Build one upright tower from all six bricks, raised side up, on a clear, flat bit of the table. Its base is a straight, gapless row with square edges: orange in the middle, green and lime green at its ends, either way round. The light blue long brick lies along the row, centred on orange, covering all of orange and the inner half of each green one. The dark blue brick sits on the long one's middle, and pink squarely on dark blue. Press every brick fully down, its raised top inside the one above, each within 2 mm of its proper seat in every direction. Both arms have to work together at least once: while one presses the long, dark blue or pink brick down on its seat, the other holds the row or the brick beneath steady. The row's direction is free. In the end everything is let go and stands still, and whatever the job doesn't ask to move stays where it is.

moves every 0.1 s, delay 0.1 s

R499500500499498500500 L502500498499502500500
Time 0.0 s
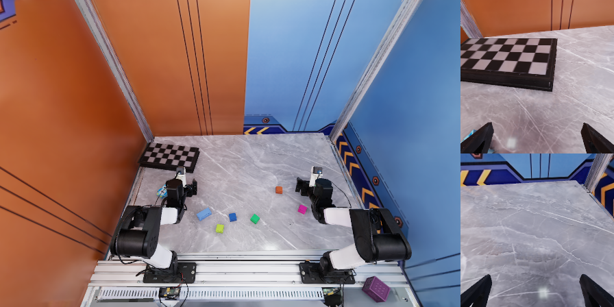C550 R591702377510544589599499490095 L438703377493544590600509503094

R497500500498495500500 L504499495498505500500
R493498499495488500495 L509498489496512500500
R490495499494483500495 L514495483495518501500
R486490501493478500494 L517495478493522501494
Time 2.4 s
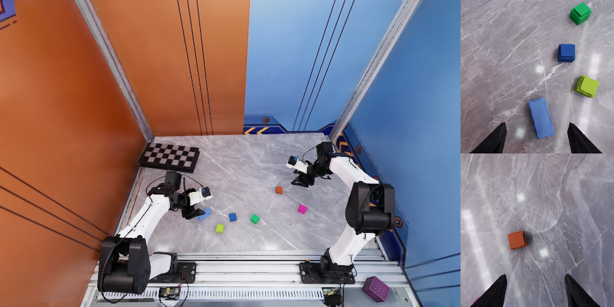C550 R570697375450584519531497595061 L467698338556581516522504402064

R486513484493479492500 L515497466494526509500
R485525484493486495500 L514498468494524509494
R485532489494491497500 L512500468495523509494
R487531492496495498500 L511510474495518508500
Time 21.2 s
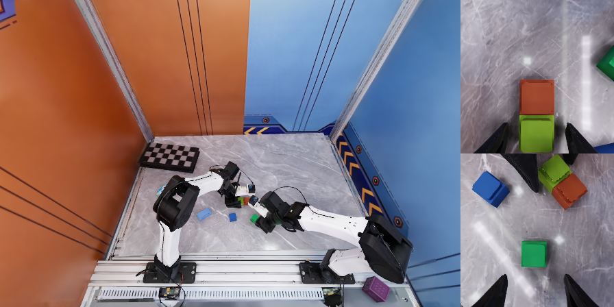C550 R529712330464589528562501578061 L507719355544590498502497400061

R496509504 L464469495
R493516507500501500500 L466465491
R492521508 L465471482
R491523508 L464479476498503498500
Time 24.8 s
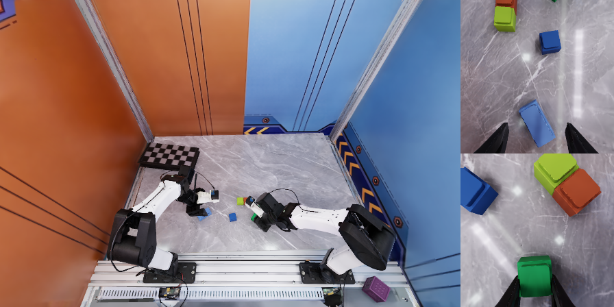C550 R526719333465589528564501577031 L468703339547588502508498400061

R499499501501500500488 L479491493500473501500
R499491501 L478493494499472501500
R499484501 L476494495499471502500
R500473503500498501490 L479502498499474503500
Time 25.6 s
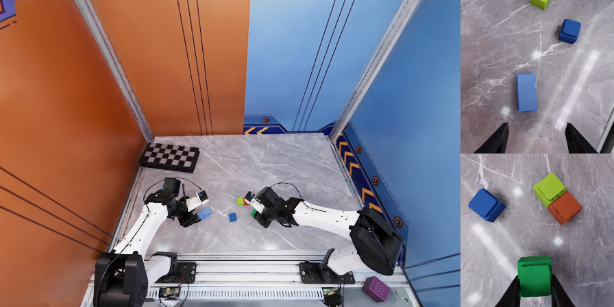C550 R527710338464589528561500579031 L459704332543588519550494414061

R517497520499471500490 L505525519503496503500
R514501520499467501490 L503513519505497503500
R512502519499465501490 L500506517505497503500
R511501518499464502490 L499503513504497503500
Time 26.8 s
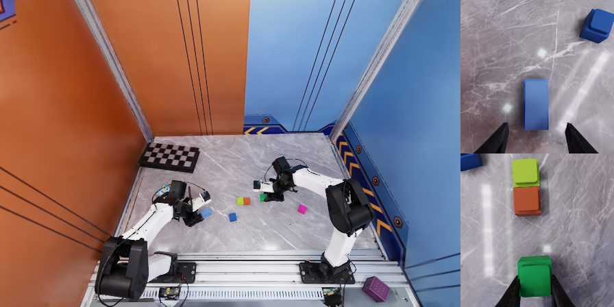C550 R537714357456590501503501600031 L461711336540589523554498416061

R488502496499496504490
R487503497499497504490
R487503498499498503490
R489503498498498503490
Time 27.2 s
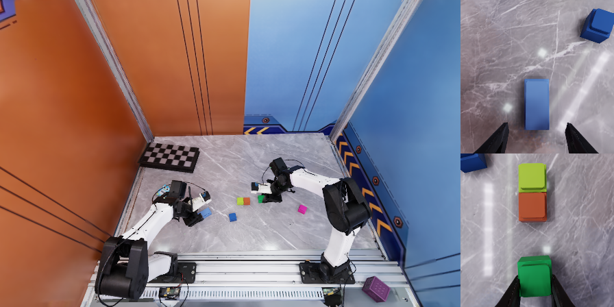C550 R534715356456590500499500600031 L461711336540589524554499416061

R490503498498499503490
R492502499498500503490
R493500500498500503490
R494499499498500503490
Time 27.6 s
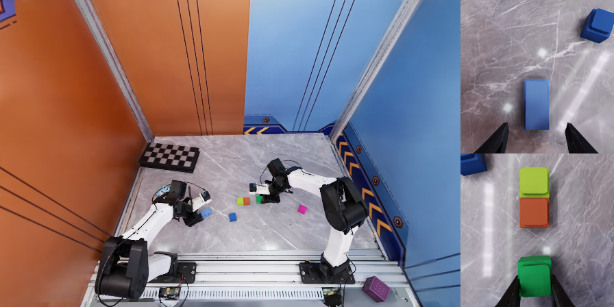C550 R533716356456590499499500600031 L461711336540589524554498416061

R495499499498500503490
R496499498498499503490
R496499498498499503490
R496499498498499503490
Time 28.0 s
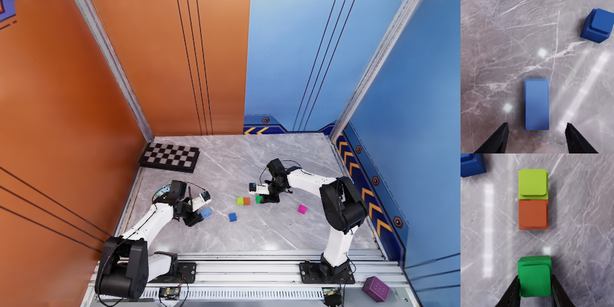C550 R532716356455589499499501600031 L461711336540589524554498416061

R497499499
R498499499
hold
hold
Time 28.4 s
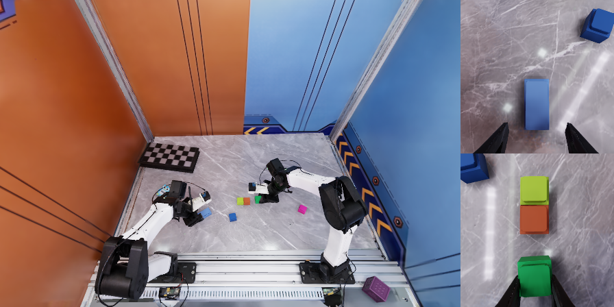C550 R531716356453588498499502600031 L461711336540589524554498416061

hold
R502501499
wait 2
R499502500501501499490 L501502501
R497502500 L503505502
R494504499501503498490 L505511504
R491506499501503498490 L507514507
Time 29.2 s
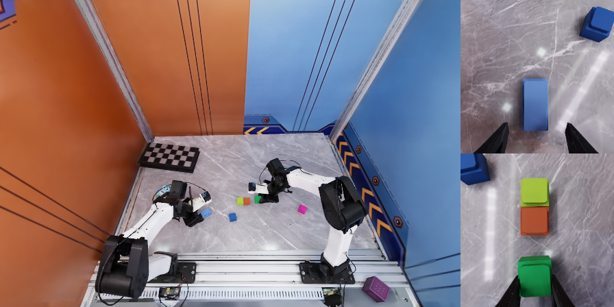C550 R531716356453588497499502600031 L461712336540589522553498415061

R490507500501504497490 L506516507
R492509501501504497490 L505514507
R494508502501504497490 L504511507503498499500
R495507503502504497490 L503510507503498500500
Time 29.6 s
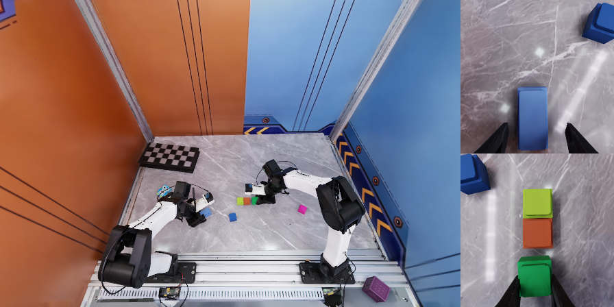C550 R527717355454589497500503600031 L464716337541589521552496415061

R496505503502504497490 L502509505
R495505503502503498490 L501507505
R494505503502503498490 L500507504
R495505503502502498490 L499505503
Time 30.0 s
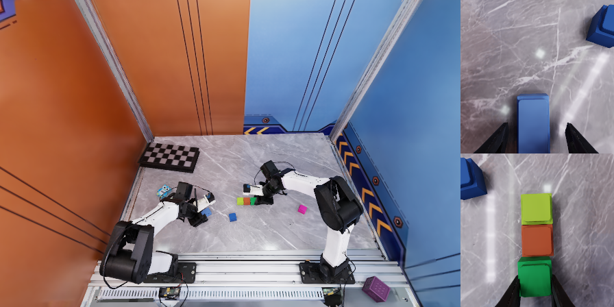C550 R525718355454589498502503600031 L465718339541588522553497415061

R496504503502502498490 L498505502
R498502504502502498490 L497504501
R499501505503502499490 L497504501
R499501505503501499490 L496504500
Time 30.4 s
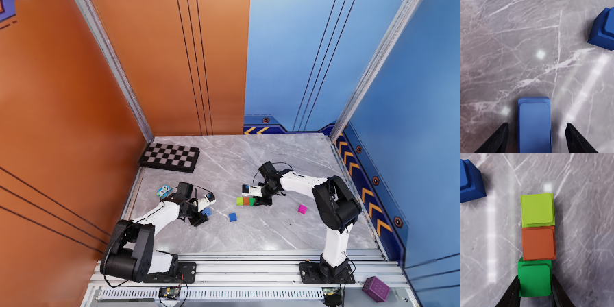C550 R525719354455589498503503600031 L465718339541588523553497415061

R499501505503501499490 L496504500
R500501504 L497504500
R500501502 L497502501
L498501502
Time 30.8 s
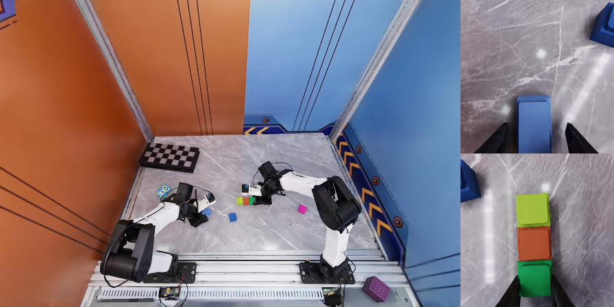C550 R524719355455590500503501600031 L465719339541588523553498415061

hold
hold
hold
hold
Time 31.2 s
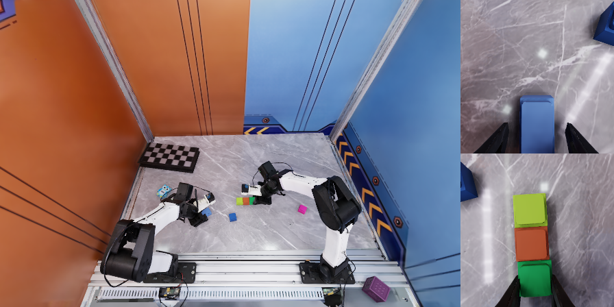C550 R524719356456590501503500600031 L464719339540589524553499416061

hold
R500501498
R499500498
R498500498
R498500498
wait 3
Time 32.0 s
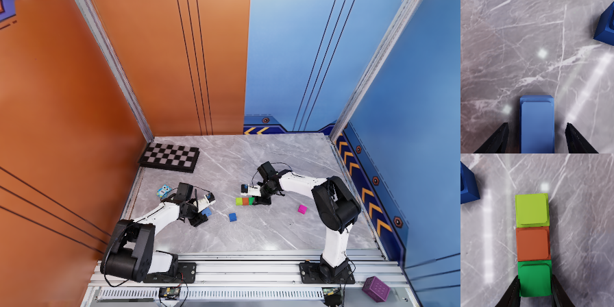C550 R524719355456590501503501600031 L464719339540589524553499416061

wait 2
R500500500500500500531 L500500499500500499460
R500500500500500500531 L500500499500500499460
R500500500500500500523 L501500499500500499475
R500500500 L501499500500501499489
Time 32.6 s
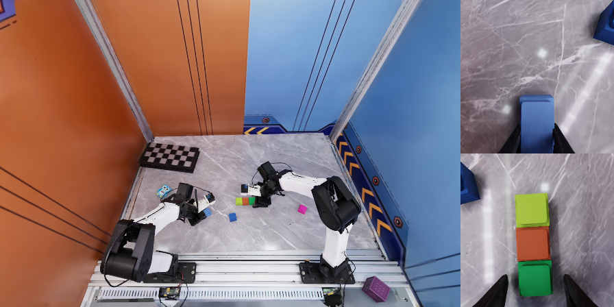C550 R524719355456590501503501600060 L464719339540589524553498416031

L501499500500501499489
L501499500500500499489
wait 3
R501500500
R501500499
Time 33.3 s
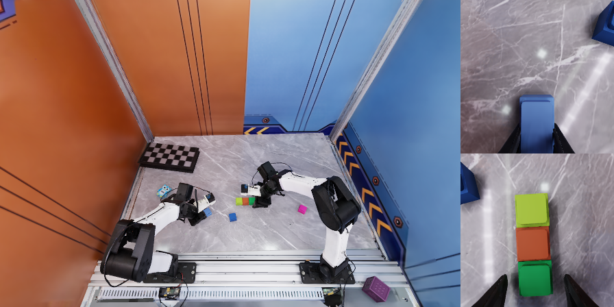C550 R524719355456590501503501600061 L465719339540588523553498415031

R509496499 L500493500
R516493499 L499487500
R525485498 L501475501500501501490
R532475498 L504462505501502500490
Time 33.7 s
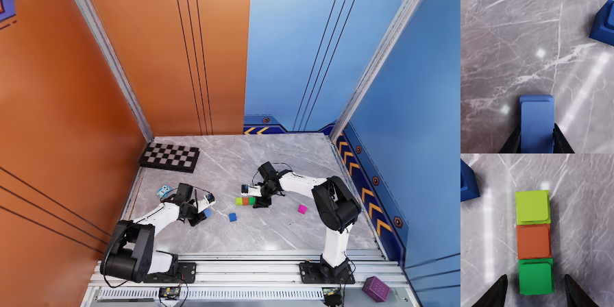C550 R526720355457590500504502600061 L464718337540589522553496415031

R534466496 L514462511502506500490
R533463493501498502500 L522469510501511500490
R535471487500497502500 L532482508499516501490
R539479482498496502500 L537490509498519501490
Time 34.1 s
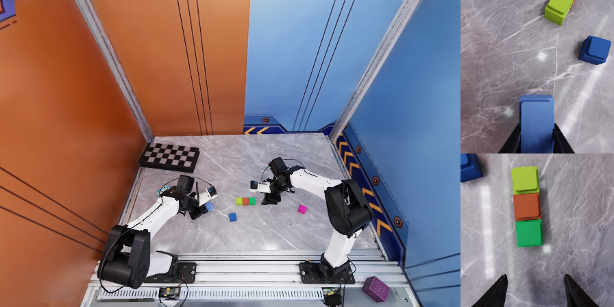C550 R536711357457590503506499600061 L470708342543588521547499412031

R542485480498496502500 L540493512499520501490
R542486479498495503500 L541492514501521501490
R540485480499495503500 L541490516502521500490
R538484480499494504500 L542490516502522500490
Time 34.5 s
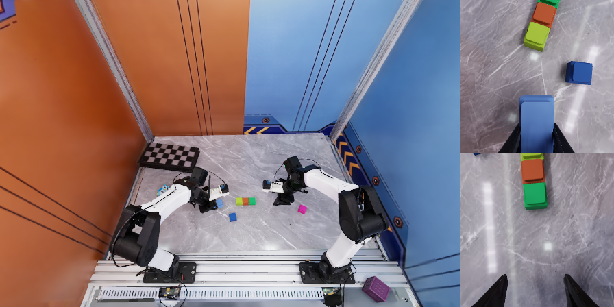C550 R549709354457590502506501600061 L480707346545589512531497405031

R532485481499495504500 L541491515501522500490
R526487481499495504500 L542492513501522500490
R514490483499495503500 L540496509500520500490
R506491486499495503500 L536500505500516500490
